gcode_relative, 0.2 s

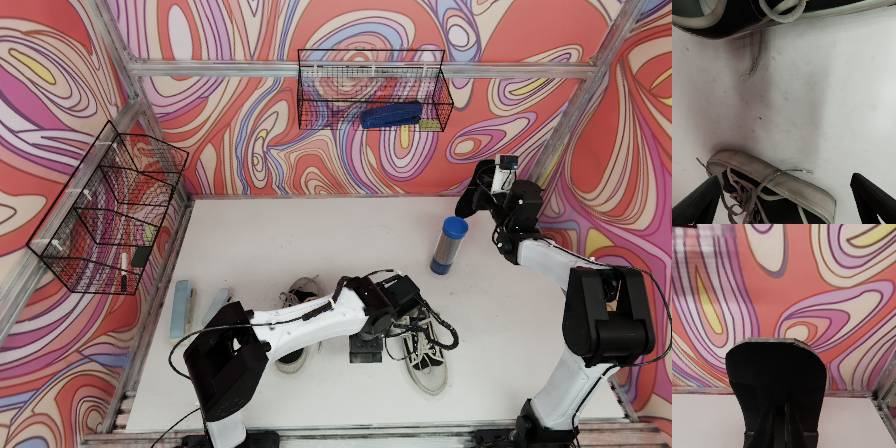R 558 -305 256, 99 1 -11, 1 -100 0, 6. L 219 27 110, 31 2 -95, -95 -1 -31, 92. Camera -132 95 884, 65 -2 -76, -2 -100 0

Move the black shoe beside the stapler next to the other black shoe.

T1 G91 G1 X3.3 Y-26.8 Z-1.4 A-0.1 B0.0 C-0.4 S0.0
T2 G91 G1 X1.8 Y11.1 Z-0.1 A-0.7 B1.5 C4.5 S93.2
